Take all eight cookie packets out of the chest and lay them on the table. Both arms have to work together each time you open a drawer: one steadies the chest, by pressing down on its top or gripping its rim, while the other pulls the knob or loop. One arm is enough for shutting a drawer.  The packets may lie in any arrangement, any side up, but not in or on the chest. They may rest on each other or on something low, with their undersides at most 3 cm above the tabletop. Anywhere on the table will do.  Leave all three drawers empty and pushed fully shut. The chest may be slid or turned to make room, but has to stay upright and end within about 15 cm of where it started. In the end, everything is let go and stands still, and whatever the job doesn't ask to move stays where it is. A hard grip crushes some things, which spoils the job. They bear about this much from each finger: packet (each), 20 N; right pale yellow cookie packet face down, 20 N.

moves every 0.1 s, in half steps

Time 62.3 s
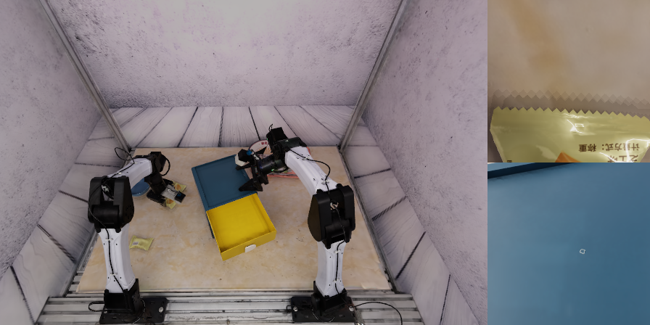C549 R495669376415551492488496599086 L414723385507600496460500408039

R530620498466510463500 L491506510
R530618498466512463500 L491504510502496504500
R530620498466512463500 L491504510
R529620496466510463500 L491504510
R529620496466510463500 L492504506
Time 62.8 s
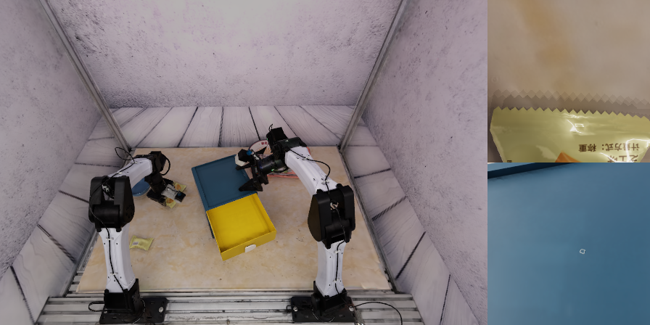C549 R495669376415551492488496599086 L414723386507600497461500408039

R530620498466510463500 L493504503
R530620498466512463500 L495502502
R530620498466512463500 L497502503
R530620498466510463500
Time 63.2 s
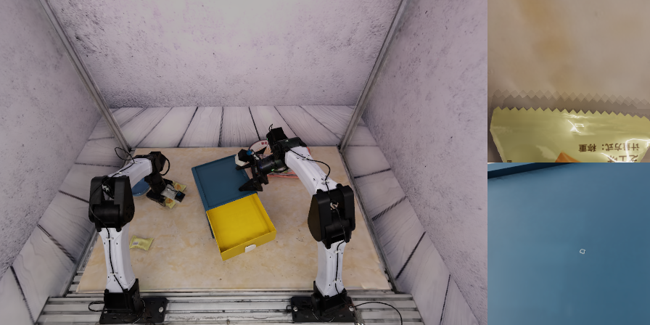C549 R495669376415551492488496599086 L413724386506600497462499407039

R530620498466510463500
R529620496466510463500
R530620498466512463500
R530618498466510463500
R530620498466510463500
R530620498466510463500
R529620496466510463500
R530618498466512463500 L502494499502500499525
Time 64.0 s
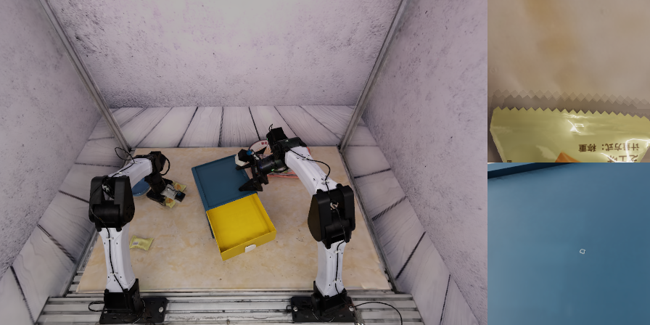C549 R495669376415551492488496599086 L413724386506600497462500407043

R530620498466510463500 L502490499504500498525
R530620498466510463500 L500466496508500499515
R530620498466510463500 L499440492512500501500
R529618496466510463500 L515398465514506502500
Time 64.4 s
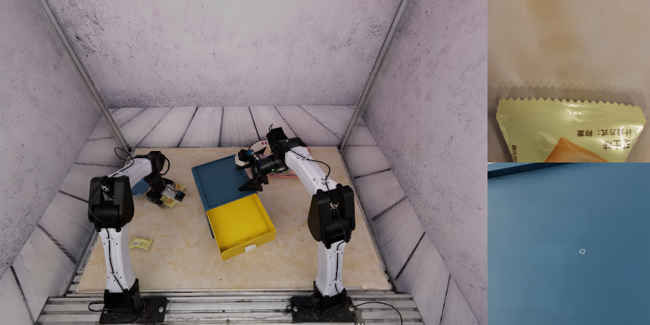C549 R495669376415551492488496599086 L413722386506600499462501407063

R529620496466510463500 L530360443516510506500
R530620498466512463500 L553346413510518509500
R530620498466510463500 L573354393503524512500
R530620498466510463500 L577374377495528513500
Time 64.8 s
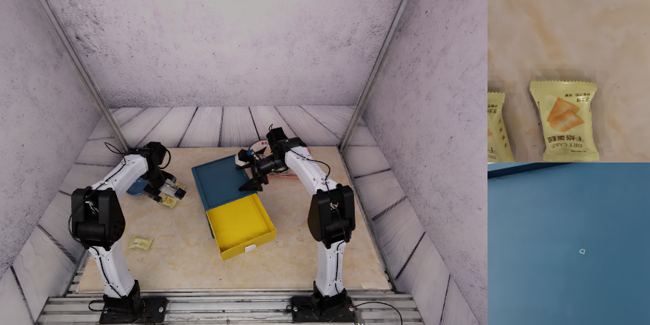C549 R495669376415551492488496599086 L422699378503600509453509412063

R530620498466510463500 L566388368491526515500
R529618496466510463500 L552388366492524517500
R530618498466510463500 L543382365495524518500
R529618496466510463500 L542376377501524517500
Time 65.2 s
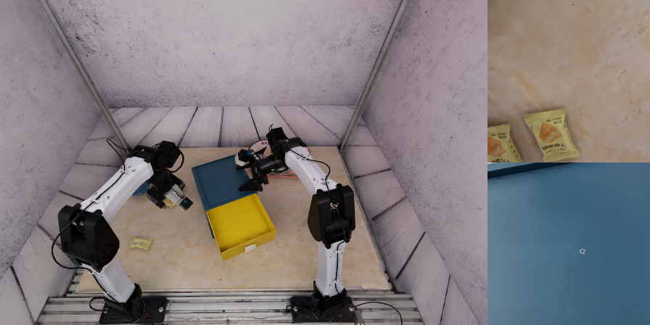C549 R495669376415551492488496599086 L434682361497600507439504421063

R529620496466510463500 L543370389508524514500
R530620498466512463500 L549384389523524507500
R530620498466510463500 L554402384533526501500
R530620498466510463500 L564436371530530498500
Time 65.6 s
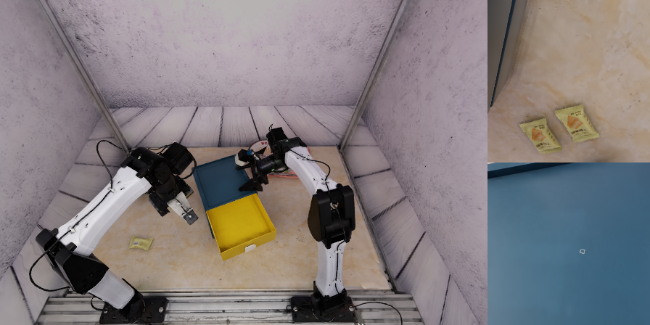C549 R495669376415551492488496599086 L447664345498598521425513435063

R530618498466510463500 L571466368523530498500
R530620498466510463500 L595492388514528502500
R530618498466510463500 L614506411509524505500
R530620498466512463500 L627506435510520502500
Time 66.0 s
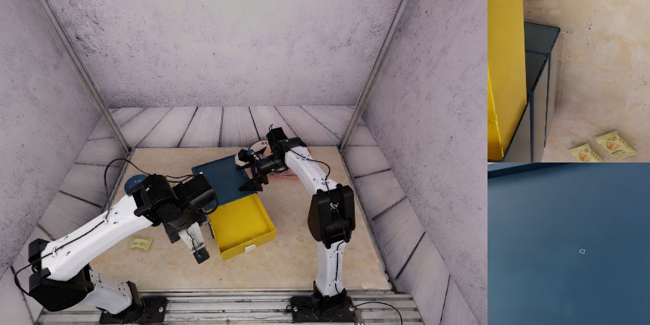C549 R495669376415551492488496599086 L465662325503596527412515454063

R530618498466512463500 L637500455513518501500
R530620498466510463500 L638494461523514498500
R530620498466510463500 L638490461531510495500
R529620496466510463500 L633500450539506494500
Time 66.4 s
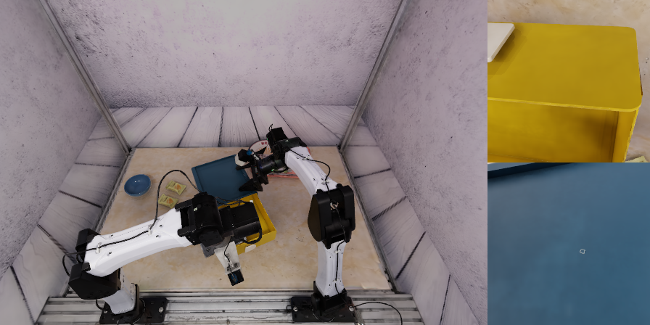C549 R495669376415551492488496599086 L489663316506594535407518467063

R529618496466510463500 L632508442543504494500
R530620498466512463500 L597546457532496503500
R530620498466512463500 L565576478519490513500
R530620498466510463500 L525588513512484521500
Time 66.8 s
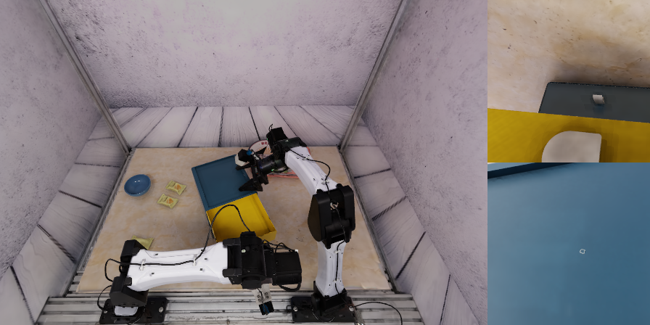C549 R495669376415551492488496599086 L506674306502589545405516473063

R530620498466510463500 L508580534508484523500
R529620496466510463500 L494546546507488516500
R530618498466510463500 L484516553507492510500
R530620498466510463500 L475496563506496508500
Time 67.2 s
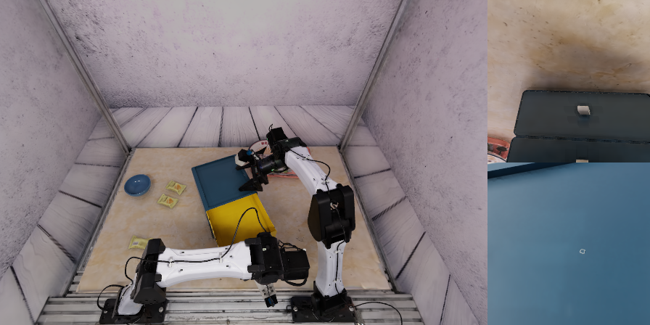C549 R495669376415551492488496599086 L506683313490588546406507466063

R530618498466510463500 L470492570505500511500
R530618498466510463500 L464492588503500512500
R529618496466510463500 L459492605502502514500
R530620498466512463500 L457492620503502512500
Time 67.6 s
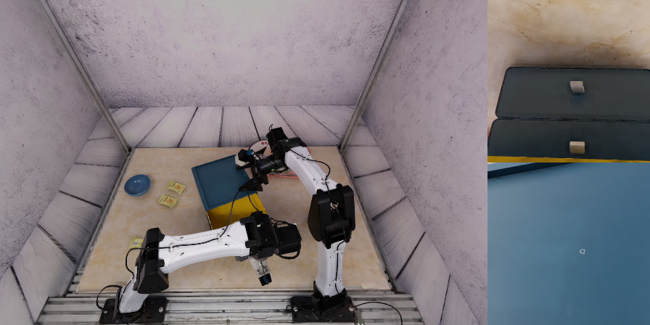C549 R495669376415551492488496599086 L501683326484588545408503462063

R530618498466510463500 L459492625504504509500
R530620498466510463500 L460492618504506505500
R530620498466510463500 L463492608506506504500
R530618498466510463500 L466492583506506504500
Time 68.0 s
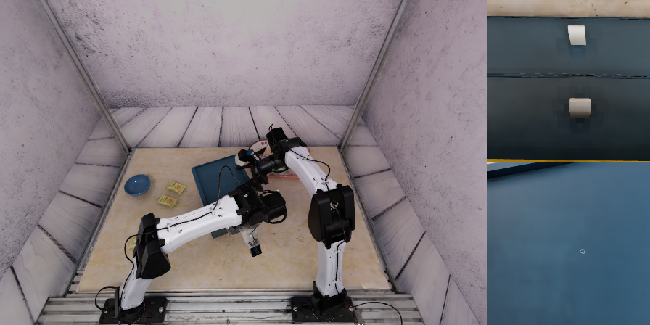C549 R495669376415551492488496599086 L494683345482588544408501460063

R529620496466510463500 L470492561506506504500
R529618496466510463500 L476492539504506505500
R530620498466512463500 L478492529504504505500
R530620498466512463500 L482490519504504505500
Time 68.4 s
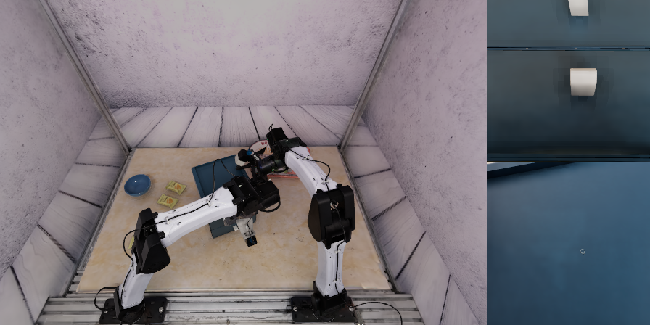C549 R495669376415551492488496599086 L492683351481588544408500461063

R530620498466510463500 L483490512504504505500
R530620498466510463500 L485488511505502502500
R529620496466510463500 L485490511505500502500
R530618498466510463500 L485490511505500502500
